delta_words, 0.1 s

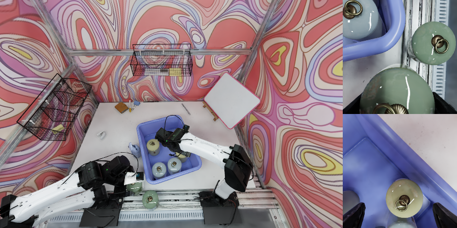R 50 728 370, 21 87 44, 89 1 -45, 93. L -193 756 178, 44 90 2, 7 -1 -100, 81. Camera 881, 0 77 64, 100 1 0

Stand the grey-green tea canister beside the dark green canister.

R right 3 down 9 near 5 tipnear 2 tipright 1 open 1 L right 3 up 2 away 2 tipaway 1 tipright 1 close 25
